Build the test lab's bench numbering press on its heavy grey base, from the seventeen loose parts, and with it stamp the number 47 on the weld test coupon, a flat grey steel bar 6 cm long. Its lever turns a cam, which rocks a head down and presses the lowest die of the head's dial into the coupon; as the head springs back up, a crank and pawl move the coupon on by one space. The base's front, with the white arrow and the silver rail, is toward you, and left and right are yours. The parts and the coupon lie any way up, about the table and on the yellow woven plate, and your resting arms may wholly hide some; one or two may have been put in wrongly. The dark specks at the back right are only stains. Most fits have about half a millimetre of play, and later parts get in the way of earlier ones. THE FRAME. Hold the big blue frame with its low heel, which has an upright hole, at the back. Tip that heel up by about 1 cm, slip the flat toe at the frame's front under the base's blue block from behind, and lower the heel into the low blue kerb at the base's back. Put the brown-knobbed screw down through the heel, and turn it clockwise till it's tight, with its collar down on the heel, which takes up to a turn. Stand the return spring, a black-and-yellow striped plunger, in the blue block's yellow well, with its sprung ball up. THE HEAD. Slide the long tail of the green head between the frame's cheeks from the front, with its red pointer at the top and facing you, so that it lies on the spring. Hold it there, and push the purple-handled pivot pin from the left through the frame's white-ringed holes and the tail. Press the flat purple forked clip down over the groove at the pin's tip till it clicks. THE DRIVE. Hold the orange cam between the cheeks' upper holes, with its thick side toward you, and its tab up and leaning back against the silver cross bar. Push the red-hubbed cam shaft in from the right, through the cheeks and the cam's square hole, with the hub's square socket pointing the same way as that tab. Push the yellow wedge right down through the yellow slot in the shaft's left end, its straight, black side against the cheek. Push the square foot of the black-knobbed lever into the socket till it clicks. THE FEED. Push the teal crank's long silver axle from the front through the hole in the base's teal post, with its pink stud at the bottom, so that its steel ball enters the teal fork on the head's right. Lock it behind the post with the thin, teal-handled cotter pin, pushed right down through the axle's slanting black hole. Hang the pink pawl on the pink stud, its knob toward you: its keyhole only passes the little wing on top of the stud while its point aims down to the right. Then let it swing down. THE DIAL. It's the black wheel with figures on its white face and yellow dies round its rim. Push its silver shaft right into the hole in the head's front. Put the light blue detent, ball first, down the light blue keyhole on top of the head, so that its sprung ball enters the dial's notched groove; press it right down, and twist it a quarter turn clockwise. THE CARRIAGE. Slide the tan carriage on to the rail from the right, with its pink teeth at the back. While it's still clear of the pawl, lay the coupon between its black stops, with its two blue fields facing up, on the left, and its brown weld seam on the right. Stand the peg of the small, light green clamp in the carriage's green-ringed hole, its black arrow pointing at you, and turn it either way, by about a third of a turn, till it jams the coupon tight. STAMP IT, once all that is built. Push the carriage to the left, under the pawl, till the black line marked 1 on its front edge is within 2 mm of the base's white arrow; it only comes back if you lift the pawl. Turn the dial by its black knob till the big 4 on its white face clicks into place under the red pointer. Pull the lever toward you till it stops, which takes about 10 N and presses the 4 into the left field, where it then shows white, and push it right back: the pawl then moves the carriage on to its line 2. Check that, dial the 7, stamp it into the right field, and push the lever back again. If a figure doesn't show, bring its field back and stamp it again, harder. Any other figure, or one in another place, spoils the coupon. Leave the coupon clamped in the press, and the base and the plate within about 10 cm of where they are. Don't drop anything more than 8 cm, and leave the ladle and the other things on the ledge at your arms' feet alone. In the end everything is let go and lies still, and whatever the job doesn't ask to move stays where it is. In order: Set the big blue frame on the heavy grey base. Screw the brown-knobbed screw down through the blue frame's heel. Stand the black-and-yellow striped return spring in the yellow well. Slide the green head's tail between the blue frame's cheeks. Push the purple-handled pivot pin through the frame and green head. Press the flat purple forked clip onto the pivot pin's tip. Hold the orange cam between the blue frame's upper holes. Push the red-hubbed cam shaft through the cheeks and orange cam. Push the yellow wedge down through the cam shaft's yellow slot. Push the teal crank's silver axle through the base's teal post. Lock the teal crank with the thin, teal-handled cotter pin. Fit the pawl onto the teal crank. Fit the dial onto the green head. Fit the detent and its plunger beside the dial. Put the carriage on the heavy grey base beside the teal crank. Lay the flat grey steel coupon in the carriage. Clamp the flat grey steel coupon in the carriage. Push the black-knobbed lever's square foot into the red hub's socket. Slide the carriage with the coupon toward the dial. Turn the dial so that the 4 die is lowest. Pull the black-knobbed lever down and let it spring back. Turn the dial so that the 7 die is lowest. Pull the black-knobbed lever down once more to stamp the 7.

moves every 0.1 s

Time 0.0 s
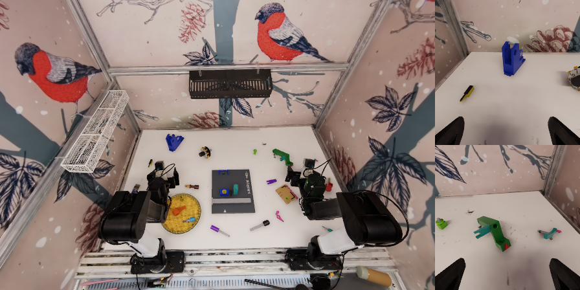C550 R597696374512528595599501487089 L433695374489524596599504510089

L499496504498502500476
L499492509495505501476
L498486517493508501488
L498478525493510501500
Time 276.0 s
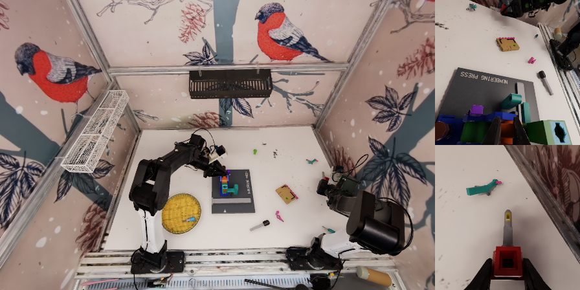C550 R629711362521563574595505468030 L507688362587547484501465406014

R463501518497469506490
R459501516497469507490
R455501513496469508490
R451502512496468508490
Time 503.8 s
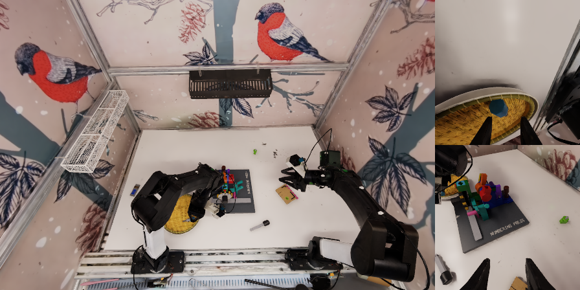C550 R565677354423551537544501590035 L469710320470590468493465407030

L503509506508497497500
L501508504506497497500
L501507503505498497500
L501507503505498497500
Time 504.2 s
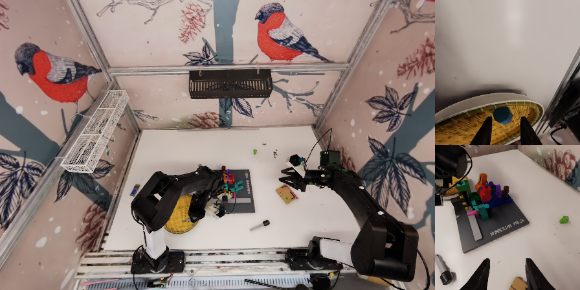C550 R565677354423551537544501590035 L469712320471591470493467406030

L501507502505498498500
L500508501505498498500
L500509502505498498500
L500508502505498498500
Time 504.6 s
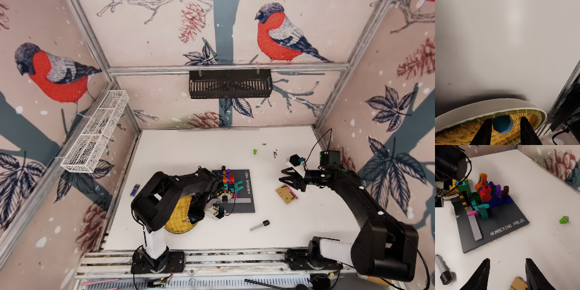C550 R565677354423551537544501590035 L468714319471591470494467406030

L501505503505498498500
L502503503504498498500
L502502503504498498500
L502502503504498498500
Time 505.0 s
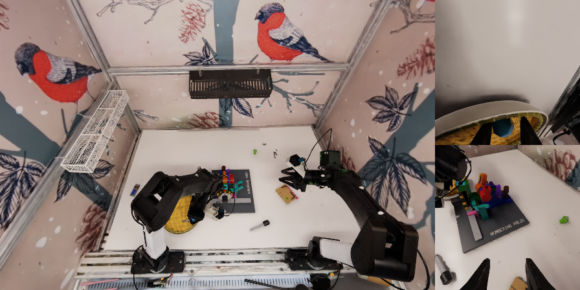C550 R565677354423551537544501590035 L468715319471591471494468405029

L502502503504499498500
L502501503503499498500
L502501503
L502501503
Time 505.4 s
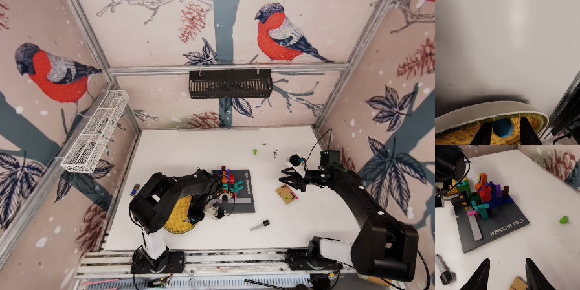C550 R565677354423551537544501590035 L468715319472592472495470405029

L502501503
L502501502
L502501502
L502501502
L501501502
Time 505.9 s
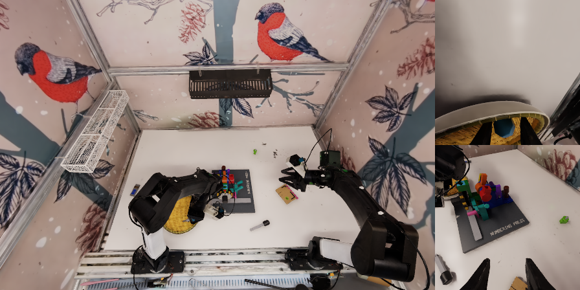C550 R565677354423551537544501590035 L469715319473592473495471405029

L501501502
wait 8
L501501501500500500471
L501500501500500500471
L499499498499500501481
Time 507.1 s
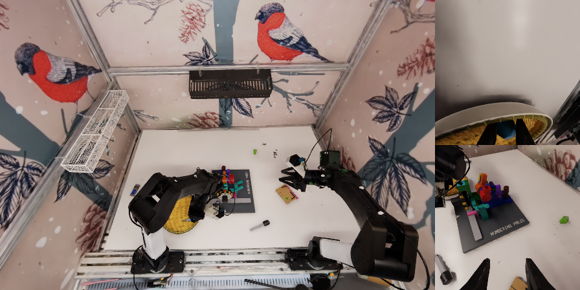C550 R565677354423551537544501590035 L469715320473593475494472404020

L499499498499500501481
L499499498499500501481
L499491498
L499482497
L499474498
L497468495
L494472491497500502490
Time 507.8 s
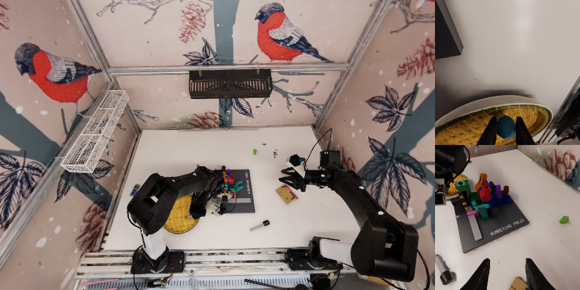C550 R565677354423551537544501590035 L471712323476594478494475403020

L491479488496500503490
L490485487495500504490
L491488488495500504490
L492489489495500503490
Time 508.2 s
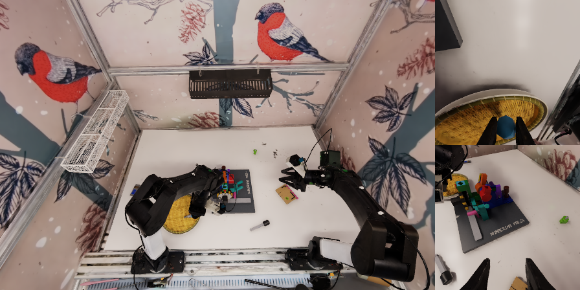C550 R565677354423551537544501590035 L471710322475594477494475404020

L492489490496500503490
L494490491496500503490
L495492493497500502490
L497495495
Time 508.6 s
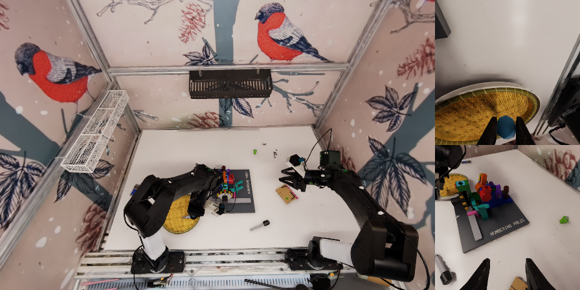C550 R565677354423551537544501590035 L469707321473593474494472404020

L498498497
hold
hold
hold
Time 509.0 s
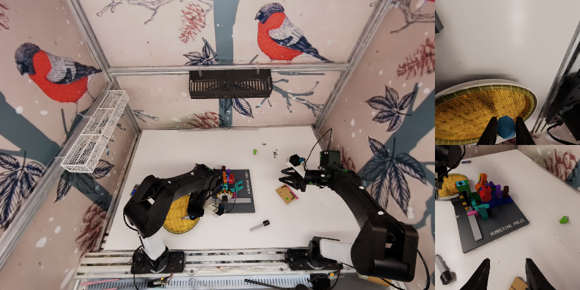C550 R565677354423551537544501590035 L469707320472592473495471405020

hold
L500497506504495494490
L499494511507491489490
L501489517510487484490
L504488519510486482490
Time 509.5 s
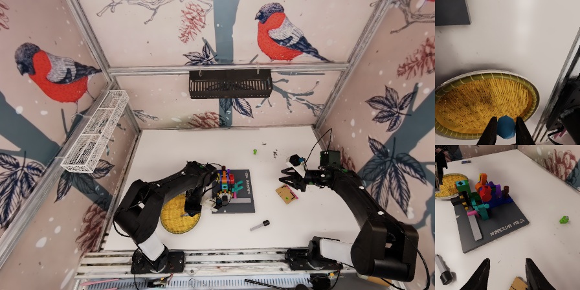C550 R565677354423551537544501590035 L468704322482596477500477403020

L510488519510486481490
L515487520510486481490
L520484522510486480490
L524481524511485480490
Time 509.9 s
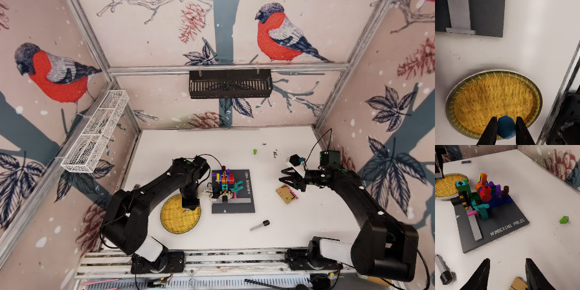C550 R565677354423551537544501590035 L470697328504599486512486402020

L528477527512484479490
L532473530513483478490
L535470532514483477490
L537468533514483477490
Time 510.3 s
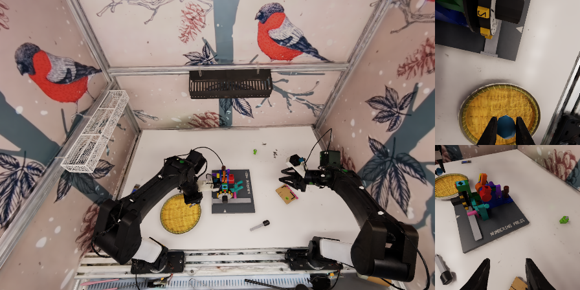C550 R565677354423551537544501590035 L477690332522598497525492403020

L538467533514482477490
L540465534515482476490
L541465533515482476490
L543464533516483475490
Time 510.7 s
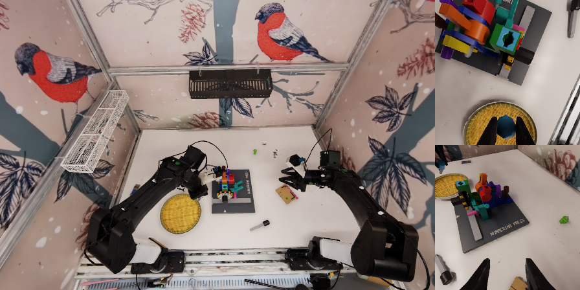C550 R565677354423551537544501590035 L485682338537592512540496408020

L543464532516483475490
L541466531517482474490
L539470528516482474490
L537472527516482475490
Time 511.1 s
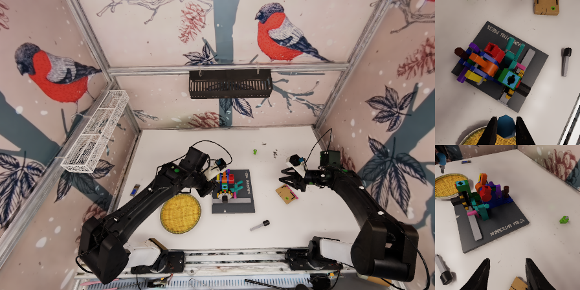C550 R565677354423551537544501590035 L493676341550583526551496414020

L534472527517481475490
L531472528519480475490
L523475526517484479490
L521476525517485479490
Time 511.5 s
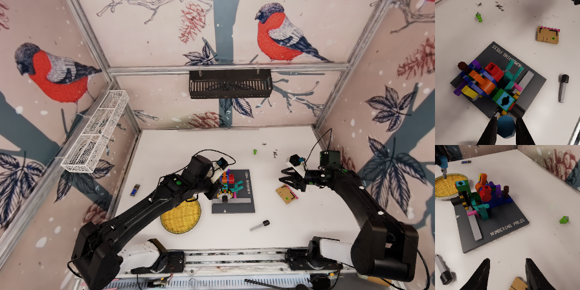C550 R565677354423551537544501590035 L500675342557572540562494422020

L520477524517484479490
L517482519515488482490
L513482519513491485490
L510481520513493488490
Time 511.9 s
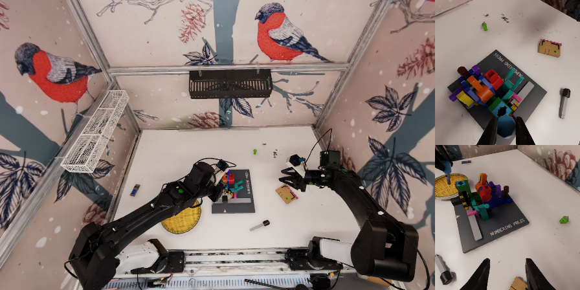C550 R565677354423551537544501590035 L504677343559565548568492427020

L509483518512495490490
L508487516511496491490
L508487515510497491490
L508485514510497492490
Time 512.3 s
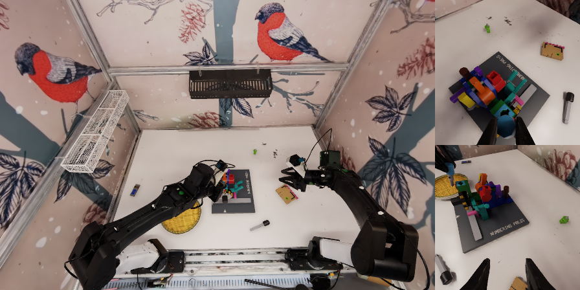C550 R565677354423551537544501590035 L504678344559563551570492429020

L508483514510497492490
L508482514510497492490
L508483513509498492490
L508483513509498493490
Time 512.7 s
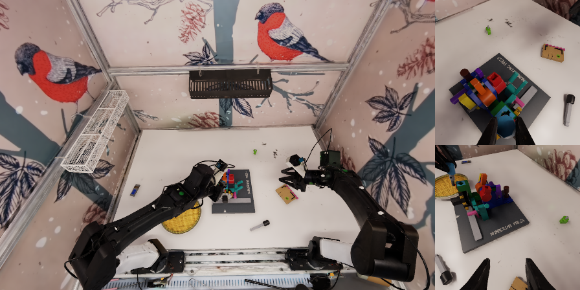C550 R565677354423551537544501590035 L504678345560561552570492429020

L507483512509498493490
L507483512508498494490
L506483512508498494490
L505483511508498495490
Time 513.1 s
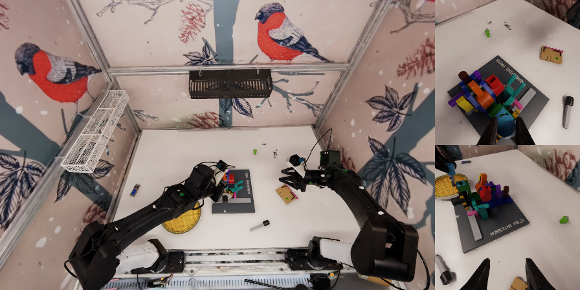C550 R565677354423551537544501590035 L505678345561560552570491429020

L505485510507499495490
L504485510506498495490
L504485510506498496490
L501488504504499497490
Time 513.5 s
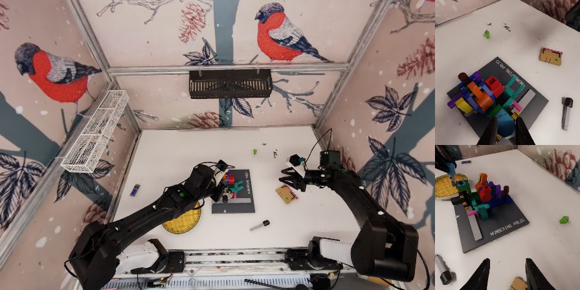C550 R565677354423551537544501590035 L505677345561559553570491429020

L499490499502500499490
L498491495501500500490
L497493492
L498496490498501501490
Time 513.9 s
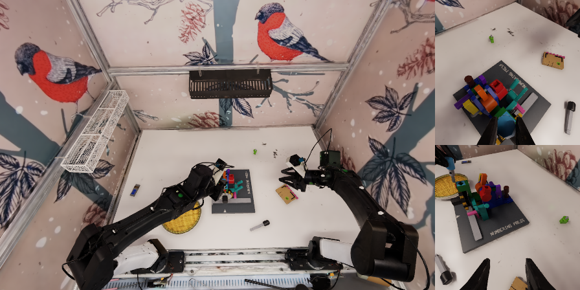C550 R565677354423551537544501590035 L504674346560556557572493431020

L498497486497502501490
L498496481495503502490
L498498482495503502490
L498501485494503502490
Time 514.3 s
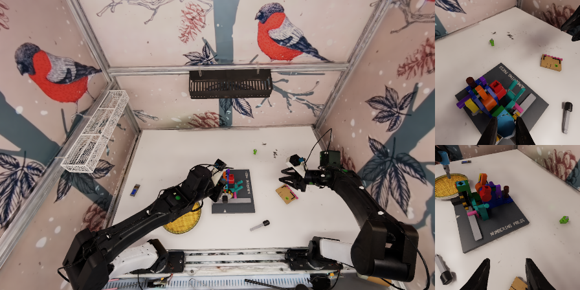C550 R565677354423551537544501590035 L504672344561554558572494431020

L499504488494503503490
L499505489494503503490
L500504489494503502490
L501503490494504502490
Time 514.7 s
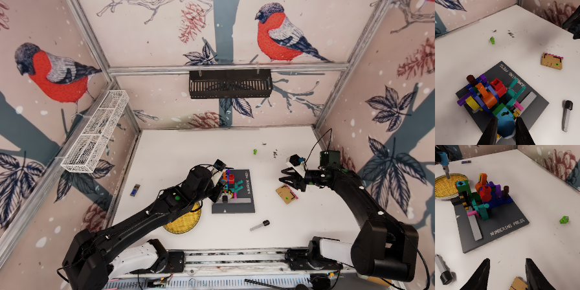C550 R565677354423551537544501590035 L503672343560556558572494431020

L501502490495504501490
L501502492496503501490
L500504493497502501490
L500503496
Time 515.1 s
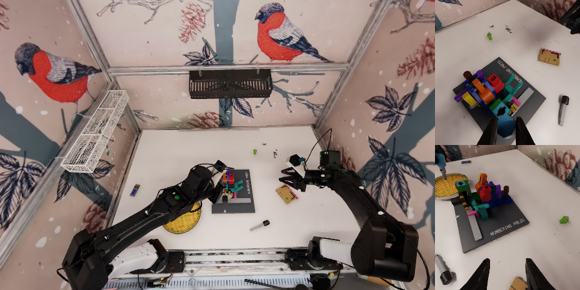C550 R565677354423551537544501590035 L503673342560559554571493430020

L501500498
hold
L501498501
L501498501
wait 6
L502482508504499499490
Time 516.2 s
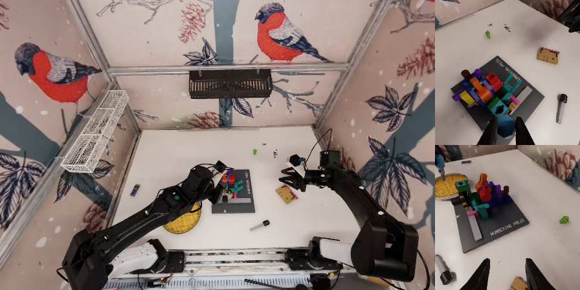C550 R565677354423551537544501590035 L503673341560559554571492430020

L504466514506498498490
L505475520507498498490
L503497521505498500490
L500520516501498504490
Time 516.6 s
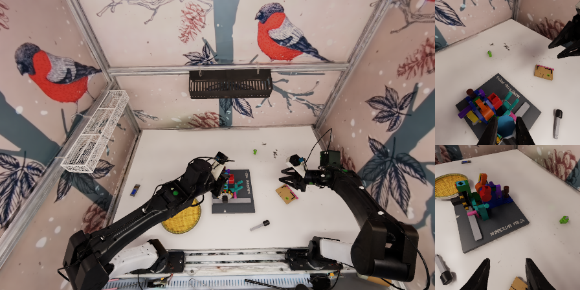C550 R565677354423551537544501590035 L506662345564551558571492430020

L499528512500499505490
L498528506500500504490
L497527505500500503490
L497526504500499503490
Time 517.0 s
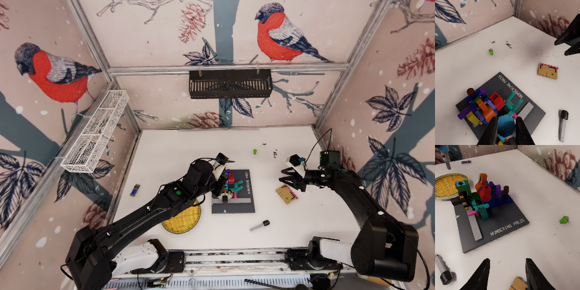C550 R565677354423551537544501590035 L506665347563551559571493430020

L497524504500499503490
L497523503500499504490
L498524503499500504490
L498525502499500504490
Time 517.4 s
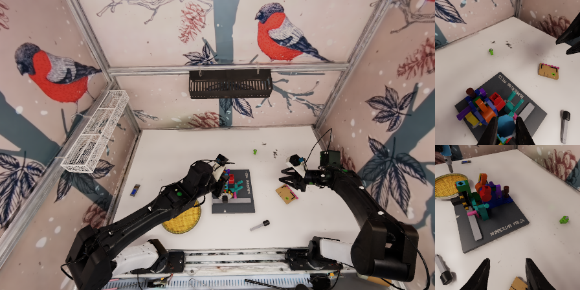C550 R565677354423551537544501590035 L507667347563550559571493430020

L498526502499500504490
L497524501499500504490
L497520502499500504490
L497518502499500504490
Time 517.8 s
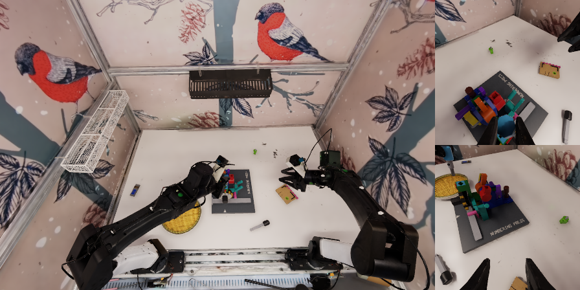C550 R565677354423551537544501590035 L507669347563550559571493430020

L497518502499500504490
L497518502499499504490
L497518502499499504490
L497516501499499504490
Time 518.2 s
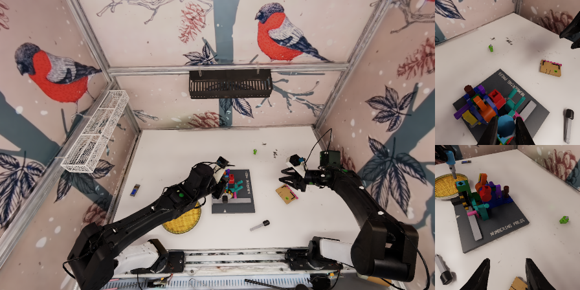C550 R565677354423551537544501590035 L507672347562552558571494430020

L497510501
L498503501
hold
hold
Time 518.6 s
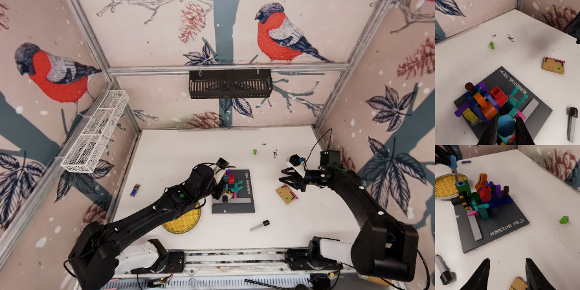C550 R565677354423551537544501590035 L506673347561553559571495430020

hold
hold
hold
L500505499502502501490
L500508499504503501490
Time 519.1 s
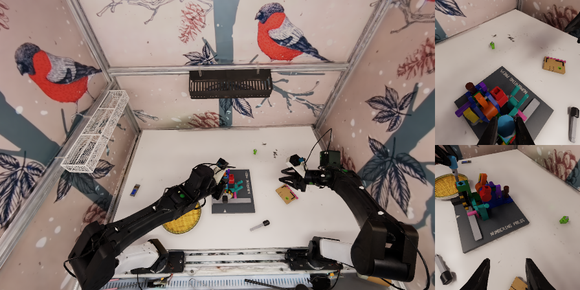C550 R565677354423551537544501590035 L506675347561553559571496430020

L500510498505503502490
L501504499505503500490
L501503499505503501490
L501504499505503501490
